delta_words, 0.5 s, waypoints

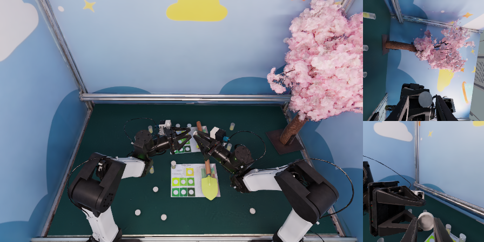R 73 657 483, -75 -18 63, 64 0 76, 21. L 35 667 498, 92 -8 39, -14 -98 12, 36. Camera 895, 1 76 65, 100 -1 0

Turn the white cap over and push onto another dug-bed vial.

R close 13 L right 17 up 8 near 6 tipaway 0 open 1
